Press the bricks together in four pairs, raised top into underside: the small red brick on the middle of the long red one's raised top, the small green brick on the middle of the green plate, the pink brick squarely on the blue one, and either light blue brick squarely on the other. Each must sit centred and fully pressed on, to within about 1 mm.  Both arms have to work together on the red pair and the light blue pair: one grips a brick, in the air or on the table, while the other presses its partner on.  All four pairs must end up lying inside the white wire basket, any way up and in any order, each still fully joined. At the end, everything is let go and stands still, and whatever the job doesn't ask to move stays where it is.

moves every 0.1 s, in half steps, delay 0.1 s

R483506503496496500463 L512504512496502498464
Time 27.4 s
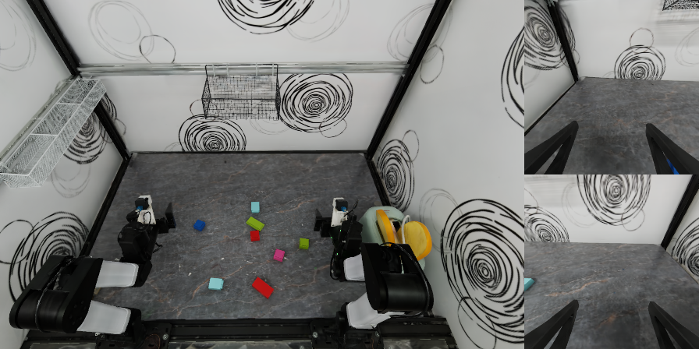C550 R562696374495527596600501505084 L411687372492517598600501508084

R467510503489492502463 L522508524491504493464
R425520503477480500481 L550518552478510487481
R394522506468472501500 L573522575470514481500
R367522491458464500500 L604534587456518477500
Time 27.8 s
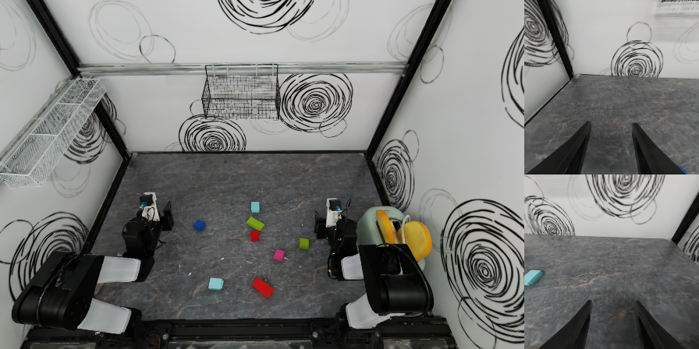C550 R551699375485535592599502516056 L417688379497524597600497503056

R357534472449462496500 L619550582444518473500
R359540440440462489500 L636564563431516474500
R366542417436464483500 L643570545425516475500
R383538391434466476500 L648570514418512479500
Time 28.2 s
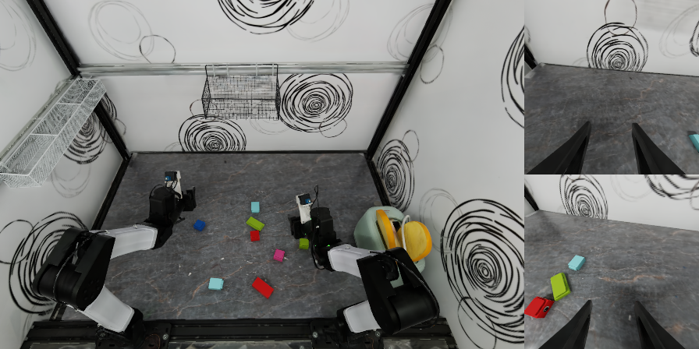C550 R525701369464555575591505540056 L438690394512545588599484495056

R398534372437466473500 L650572489413510483500
R421534354439466464500 L648572455408504490500
R438532342443466460500 L644572432406502496500
R462524332449464454500 L629574399405496506500
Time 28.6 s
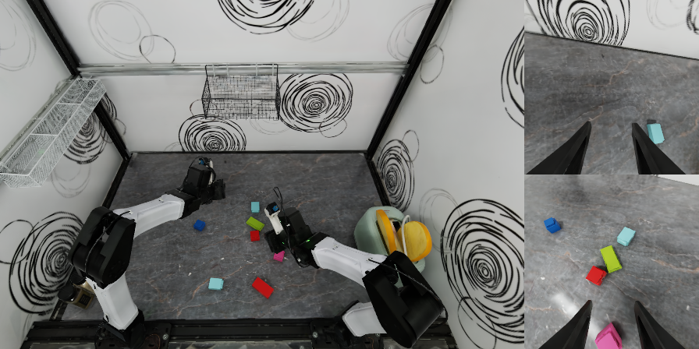C550 R506704349459578547580506560056 L466694396523572566596474495056

R479514326453464449500 L615574380405494513500
R504508336459466448500 L595566355407488521500
R520502346465468449500 L579558340410486528500
R534514382473478455500 L553550333417484533500
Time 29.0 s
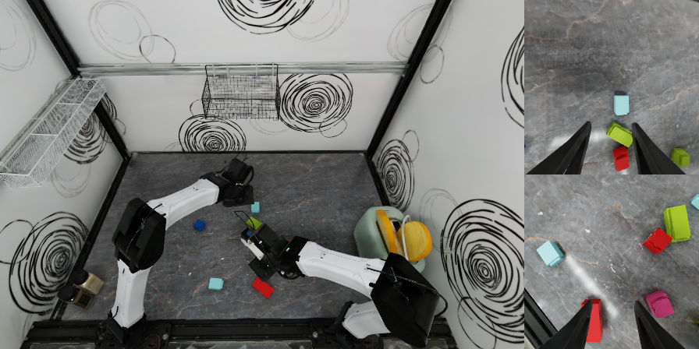C550 R499706320471594518562504578056 L492701379519594529598479505056

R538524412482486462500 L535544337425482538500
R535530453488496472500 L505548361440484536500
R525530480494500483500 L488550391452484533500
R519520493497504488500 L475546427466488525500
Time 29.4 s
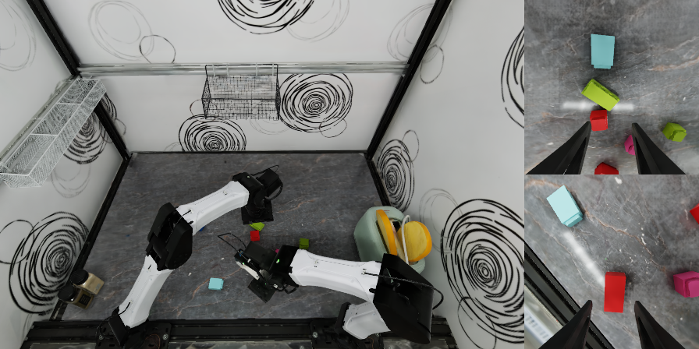C550 R502708312480597511558502582056 L500706363508599508599492511056

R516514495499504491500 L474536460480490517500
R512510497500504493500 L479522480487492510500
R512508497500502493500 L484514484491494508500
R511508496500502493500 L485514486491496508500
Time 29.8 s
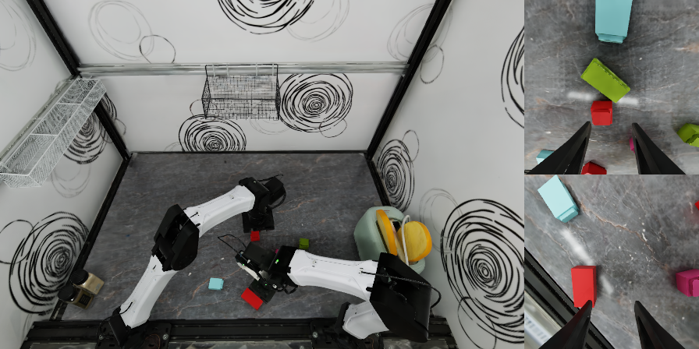C550 R502709312481598511558502581056 L499709360504600502599496514056

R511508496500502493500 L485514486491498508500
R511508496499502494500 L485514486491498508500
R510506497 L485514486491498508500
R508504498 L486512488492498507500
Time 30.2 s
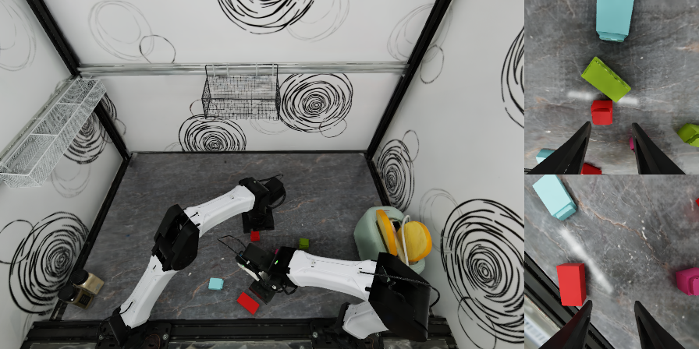C550 R503710312483598511559501581056 L498710359503600501599497515056

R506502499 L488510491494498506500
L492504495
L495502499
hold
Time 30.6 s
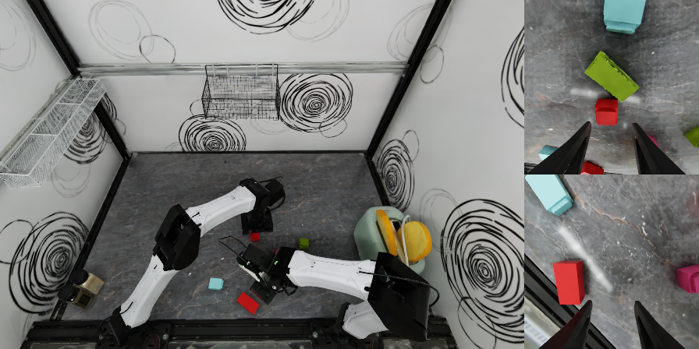C550 R504710312485598511559500581056 L497711357500600498599500516056

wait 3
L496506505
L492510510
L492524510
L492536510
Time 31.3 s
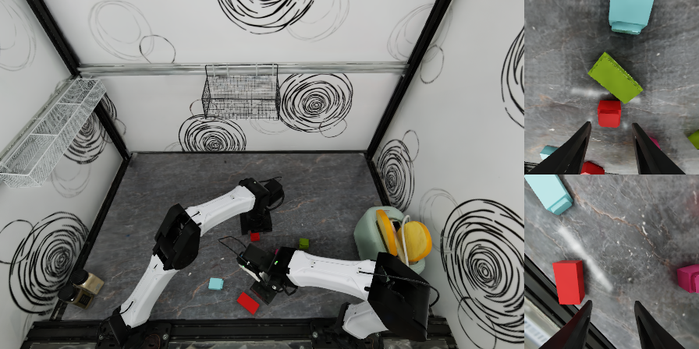C550 R504710312485598511559500581056 L495713358499600498599501517056

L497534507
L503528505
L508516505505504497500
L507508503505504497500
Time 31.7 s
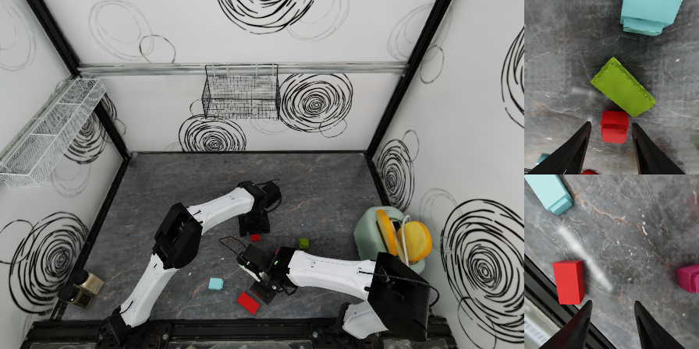C550 R504710312485598511559500581056 L494716359499600497598501518056

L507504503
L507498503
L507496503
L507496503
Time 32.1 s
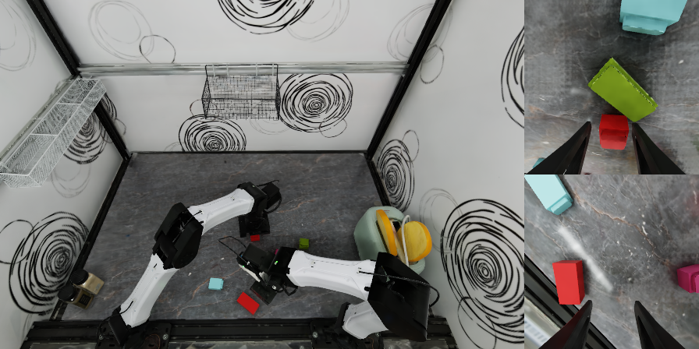C550 R504710312485598511559500581056 L494717359500600498598501518056

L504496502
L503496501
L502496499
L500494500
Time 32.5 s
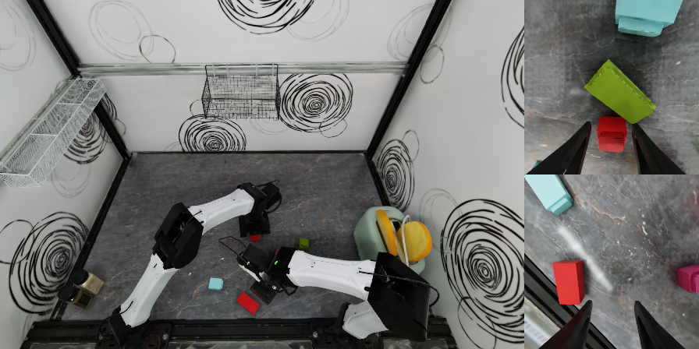C550 R504710312485598511559500581056 L495718359500600498599500517056

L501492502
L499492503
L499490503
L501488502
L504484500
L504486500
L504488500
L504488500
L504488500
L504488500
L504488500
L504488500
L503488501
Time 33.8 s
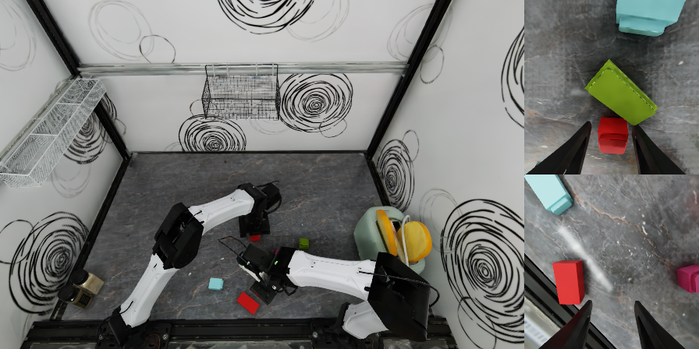C550 R504710312485598511559500581056 L494718359499600498599501516056

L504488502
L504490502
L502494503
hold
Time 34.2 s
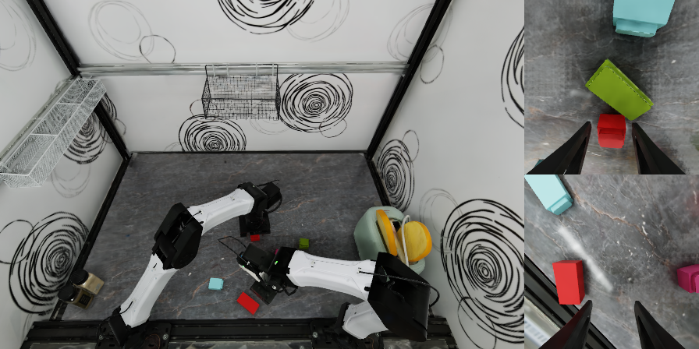C550 R504710312485598511559500581056 L495716359500600499599500516056

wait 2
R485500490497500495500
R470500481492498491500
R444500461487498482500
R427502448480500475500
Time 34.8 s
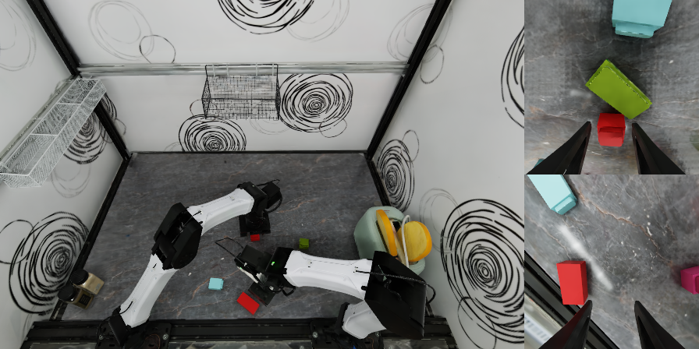C550 R500710310488599508557500582056 L495716359500600499599500516056

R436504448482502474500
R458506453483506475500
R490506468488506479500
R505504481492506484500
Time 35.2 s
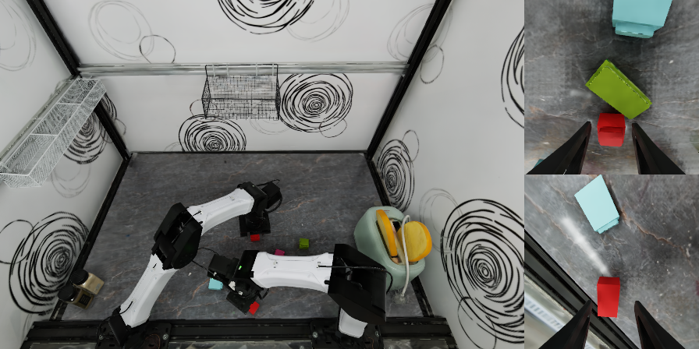C550 R489710303496600501557501582056 L495716359500600499599500516056

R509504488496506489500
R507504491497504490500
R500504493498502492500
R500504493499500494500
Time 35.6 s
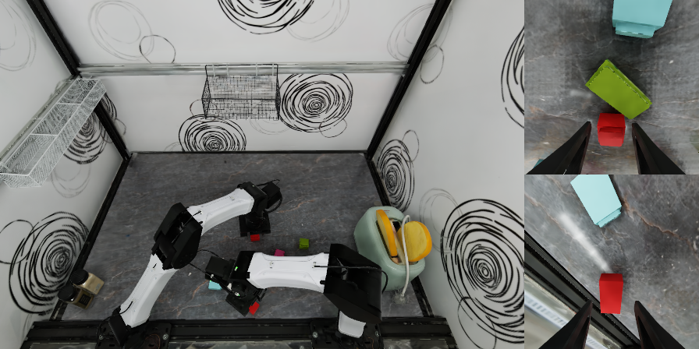C550 R490711302499600500558501582056 L495716359500600499599500516056

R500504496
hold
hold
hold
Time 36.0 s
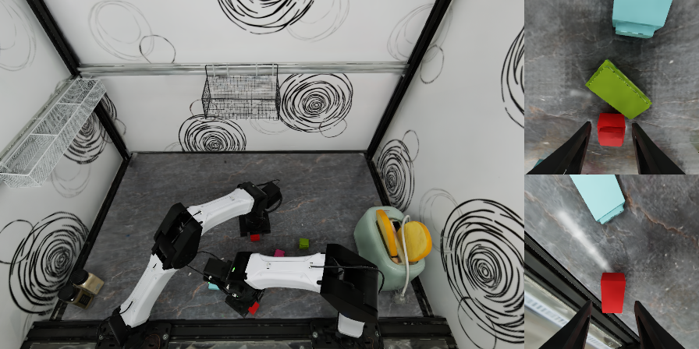C550 R490711302501600500558500582056 L495716359500600499599500516056

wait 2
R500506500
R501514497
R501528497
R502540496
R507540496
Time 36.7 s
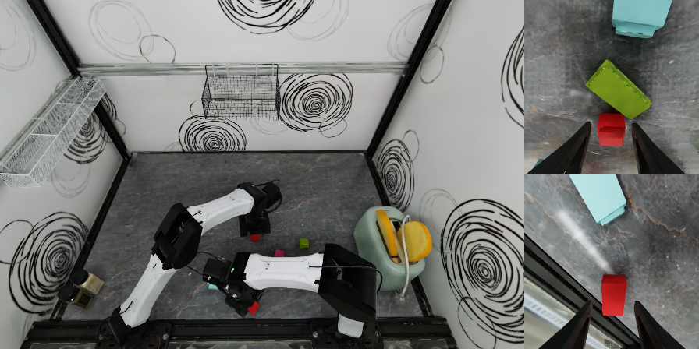C550 R490714301501600500558500582056 L495716359500600499599500516056

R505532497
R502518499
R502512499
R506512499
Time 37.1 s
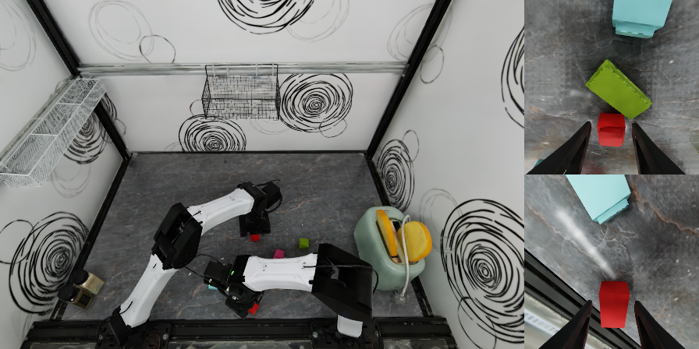C550 R490716302500600500558500582056 L495716359500600499599500516056

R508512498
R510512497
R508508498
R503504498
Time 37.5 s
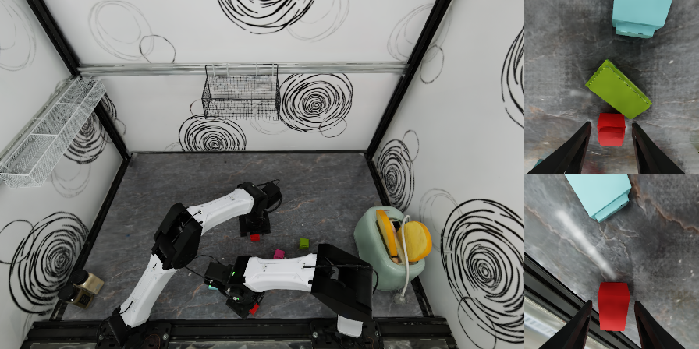C550 R491717301501600500558500582056 L495716359500600499599500516056

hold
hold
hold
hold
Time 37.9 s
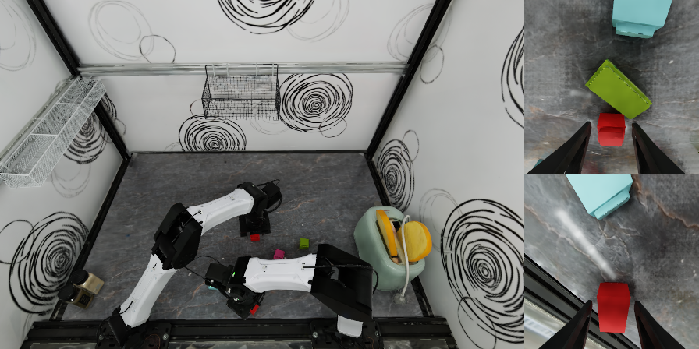C550 R491717301501600500558500582056 L495716359500600499599500516056

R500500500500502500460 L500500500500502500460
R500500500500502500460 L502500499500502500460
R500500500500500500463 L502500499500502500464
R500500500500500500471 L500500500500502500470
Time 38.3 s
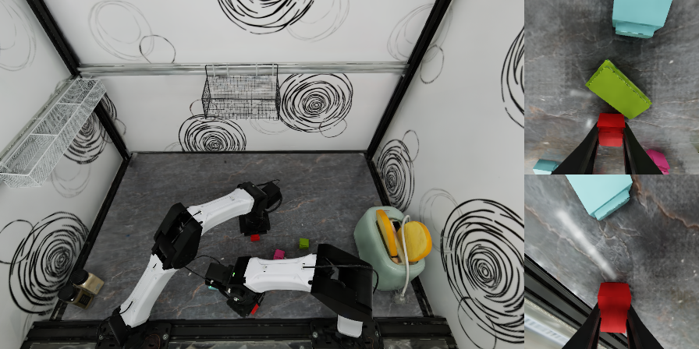C550 R491717301500600500558500581031 L495716359500600499599500516031

R500500500500500500471 L500500500500500500470
R500500500500500500471 L500500500500500500470
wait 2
R500490500 L500490500
R500480500 L500482500
R495460503498502504490 L503462505499502494490
R488438507495502508490 L504446511500502488490
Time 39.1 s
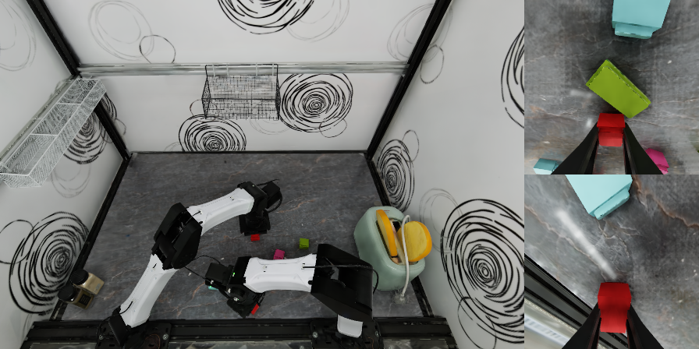C550 R491716301502600499558500581031 L496714360501600500599499516031

R458422527491506528490 L510438529501508471490
R435412544488510547490 L512432547504512453490
R414416575486514569490 L512424579513520429490
R392418593486514585490 L516422597524528411490
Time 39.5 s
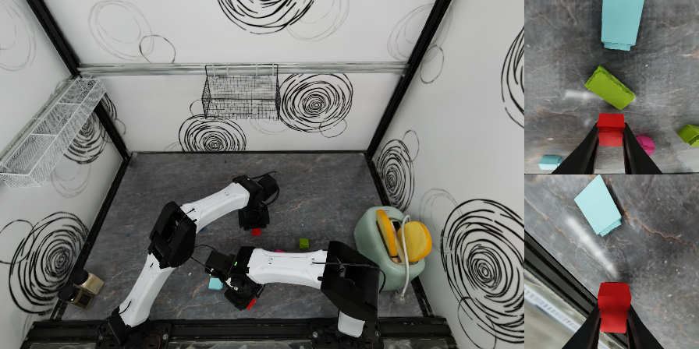C550 R486708306488599493563513576031 L495708365516599500598484513031

R385408608491508598490 L517416602538536405490
R388394616498502606490 L520406600551544402490
R407378621511494608490 L516390586564550405490
R423364623520488607490 L512370579579554406490
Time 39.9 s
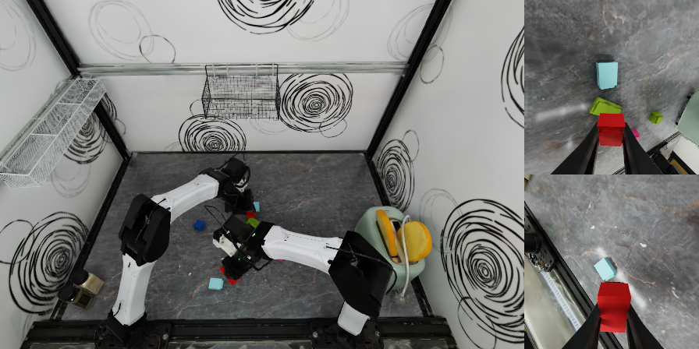C550 R474700324447584491559544567031 L491702379554584509584446498030

R452358627536482607490 L501362553590556413490
R476354627549480608490 L493358532599556420490
R514360617566474605490 L486362497607558426490
R540360609581470603490 L482364474613558432490
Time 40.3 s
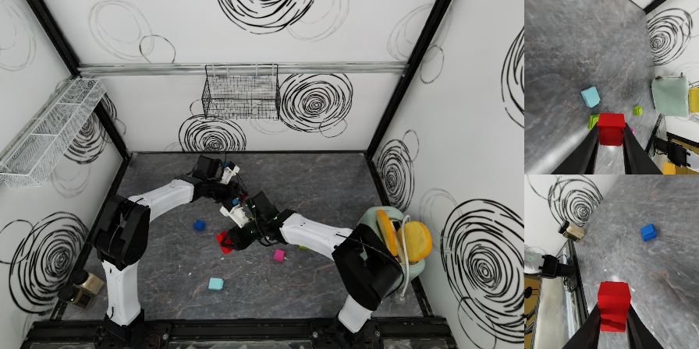C550 R473688344415553500536558573031 L485691384582554520557428461030

R568364583598466593490 L472368442620558440490
R589376559610464583490 L463370422624556446490
R580400524605466563490 L455378398628554453490
R567418502599468548490 L452386384630552459490
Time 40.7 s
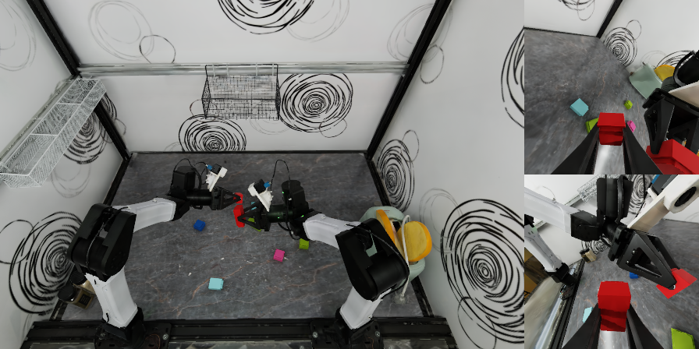C550 R488676359401513505509533594030 L477680373596520518526448419030

R528432488581474533490 L466404385617546469490
R499446482563480523490 L480420393605540477490
R483462487543488514490 L504436421581530484490
R478472490528492509490 L520452444560522487490
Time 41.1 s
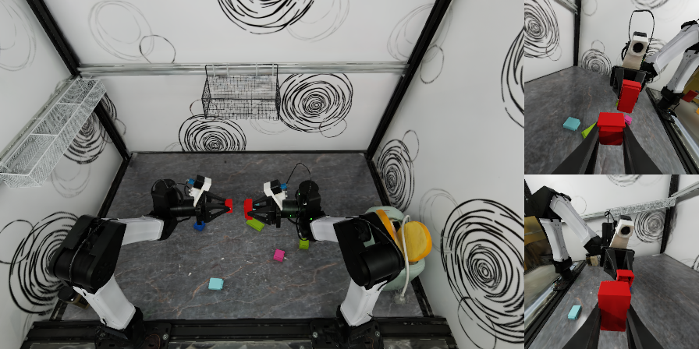C550 R489670357400502498498510599030 L474672361600504508509482402030

R481478495520496507490 L526466466540514492490
R488482503517500506490 L527476472527510495490
R495482508515502505490 L519486481519506496490
R498482508514502503490 L510486489516504495490
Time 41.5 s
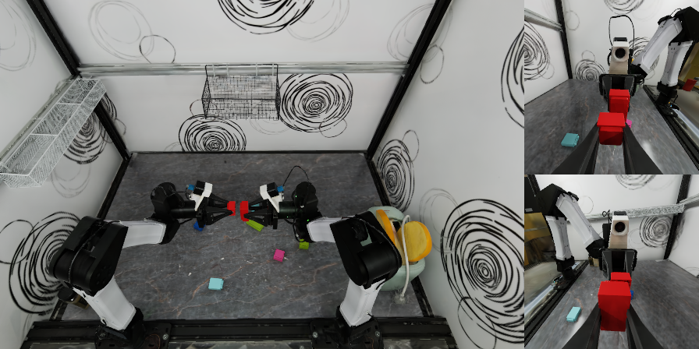C550 R487670356400501496496508600030 L478669358600502504504492400030

R499484510514502503490 L505488492514504496490
R499484510514502503490 L502490492512502497490
R499484510512502504490 L502494492508502498490
R498486508509502504490 L502494492508502498490
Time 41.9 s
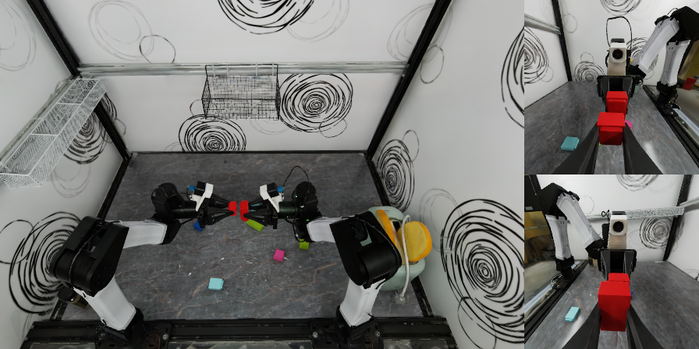C550 R487669356400501496496504600030 L478669358600502504504493400030

R500492507 L502494492508504498490
R500496504 L500496493508502498490
L501498495
L500502496
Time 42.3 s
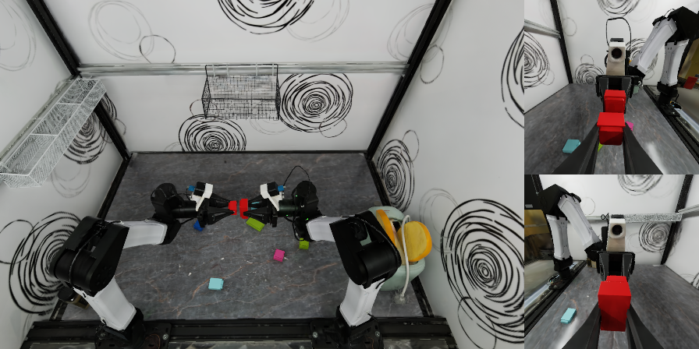C550 R487668356400500496496502600030 L479668357600500503503497400030

L500504496
L499504498
hold
hold
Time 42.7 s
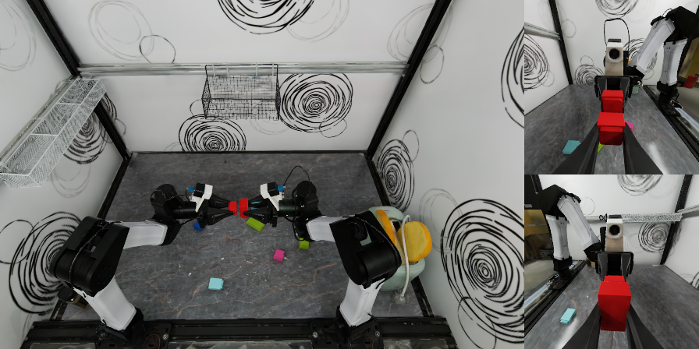C550 R487668357400500496496502600031 L479668357600500503503498400031

hold
L503502501
L507500500
L512500500498502501490
L513500499
L511500503
L509500507
L505498509
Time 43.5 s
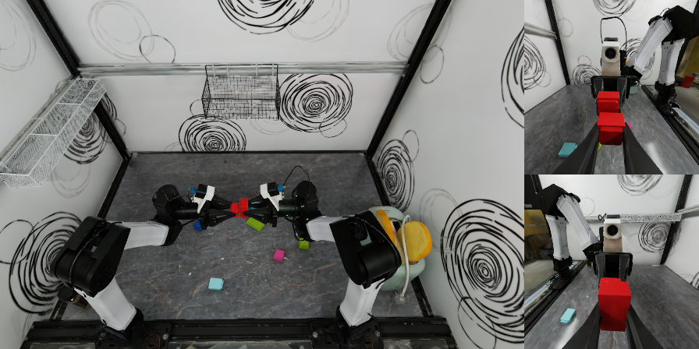C550 R487668357400500496496502600031 L480668356600500501501497400031

L503498510
L503498510
L503496510
L503496510
L502496508
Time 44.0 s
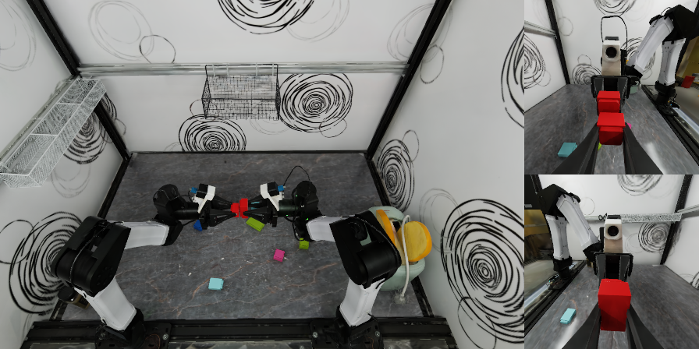C550 R487668357400500496496502600031 L481668356600500502502497400031

L502498503
hold
hold
hold
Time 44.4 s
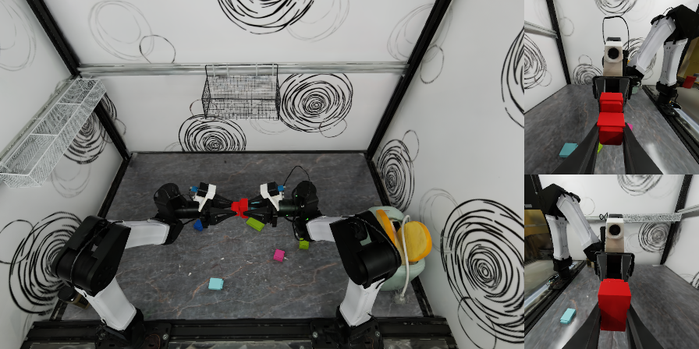C550 R487668357400500496496502600031 L481668357600501502502497400031

hold
hold
L501500502
hold
hold
hold
hold
L502498499
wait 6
L498500501
L498500501
L500498500
hold
hold
L503500501
L505500501
L505500501
L505500501
L506502499
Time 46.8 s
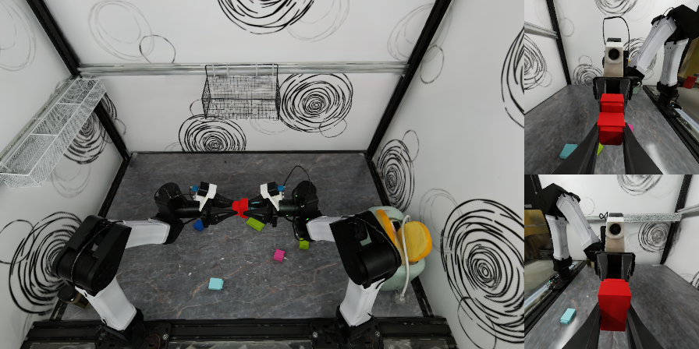C550 R487668357400500497497502600031 L482668358600500502502497400031

L506502499
L504502500
L503502498
L503502498
L503502498
L503502498
L503502498
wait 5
L503502498
L503502498
L503502498
L502504496
L502504496
L502504496
L502504496
L502504496
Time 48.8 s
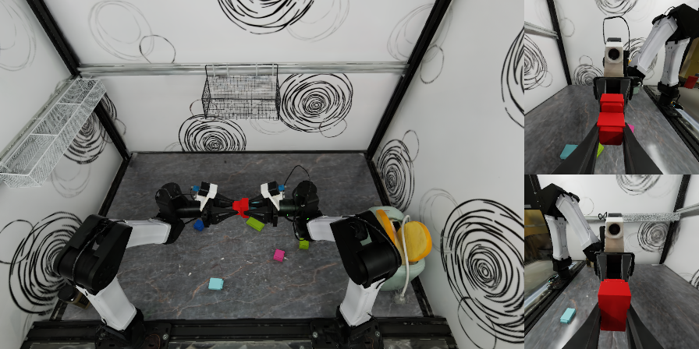C550 R487668357400500497497502600031 L482668358600500503503498400031

L502504496
L502504496
L502504496
L502504496
L502504496
L502504496
L502504496
L502504496
L502504496
L502504496
L502504496
L504504495
L505504497
L510504497
R496500498 L510502497
R496500498 L515502498498504501490
R495500496 L520500498
R495500496 L524500497
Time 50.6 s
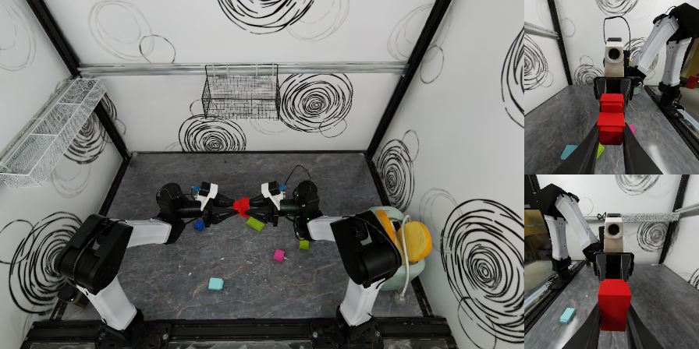C550 R488668358400500498498502600031 L483668358600500503503498400031

R491500493 L526500493
R489500490 L523500491
R488500488 L520500490
R486500488 L519500489498506501490
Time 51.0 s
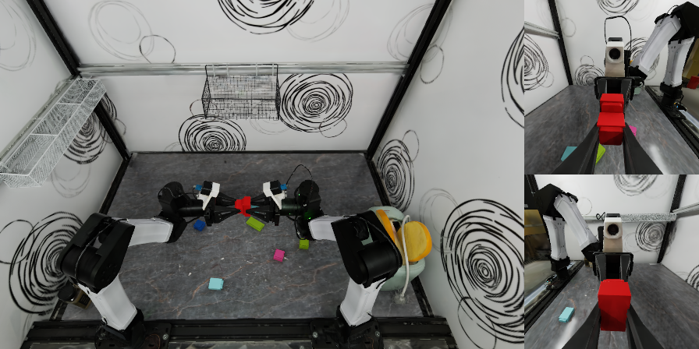C550 R489668358400500499499502600031 L483668359600500504504498400031

R486500488 L519500489498506501490
R486500488 L519500489498506501490
R486500488 L519500489498506501490
R486500488 L519500489498506501490
R486500488 L519500489498506501490
R486500488 L517500490498506501490
R486500488 L519500489498506501490
R485500486 L518500487498506501490
R485500486 L516500488498506501490
R485500486 L516500488498506501490
R486500488 L516498488498506501490
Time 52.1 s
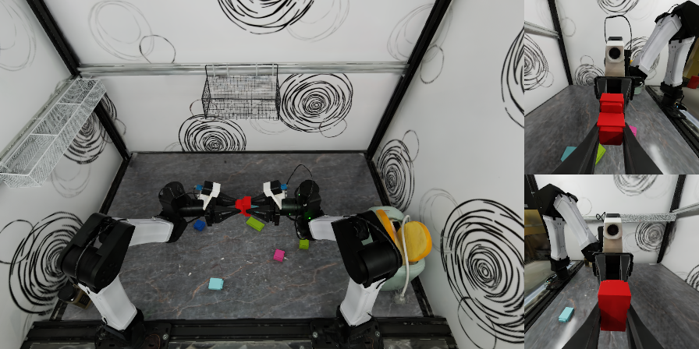C550 R489668358400500499499502600031 L484668359600501503503498400031

R487500489 L511498491
R487500489 L511498491
R487500489 L511498491
R487500489 L511498491
R487500489 L511498491
R487500489 L511498491
R487500489 L509498492
R488500491 L509498492
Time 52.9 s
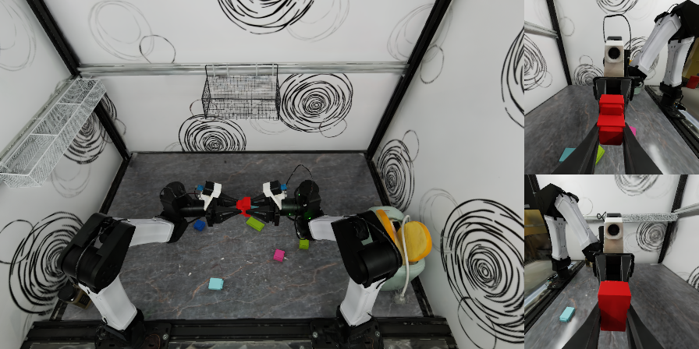C550 R489668358400500498498502600032 L485668358600501502502498400031

R486500492 L510498494
R486500492 L510498494
R486500492 L498498492
R486500492 L486498492498500501490
R486500492500498500526 L486498492
R486500492500498500526 L487498494
R487500494500498500523 L487498494
R504500507 L483496499
R513500513 L479496501
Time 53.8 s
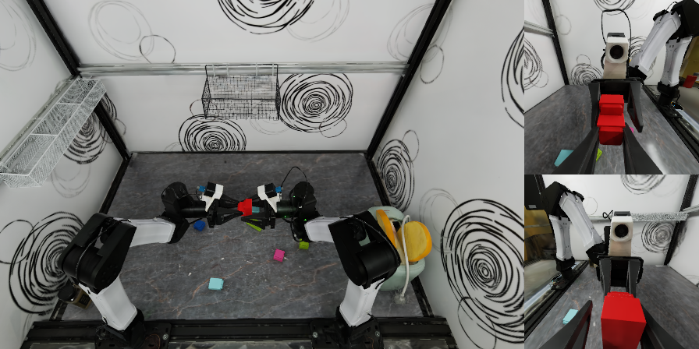C550 R485668355400500494494502600056 L486669357600501501501497400031

R512500512 L479496501
R509500511 L482494501
R506500506 L485490502
L489492504
